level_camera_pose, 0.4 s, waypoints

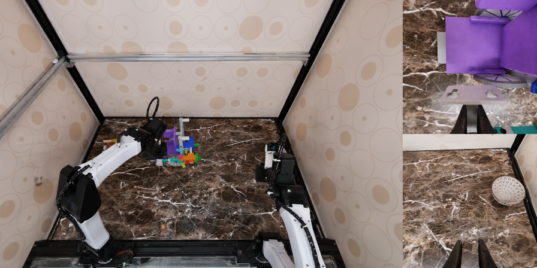R 260 678 389, 3 65 76, 100 0 -4, 21. L -188 740 480, 5 94 33, 99 -8 7, 12. Camera 888, 1 77 64, 100 -1 0
R565670347503565576600500496021 L453685370505594533599492507012

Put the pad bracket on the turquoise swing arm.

R565670347503565576600500496020 L455685370503594533600494507006
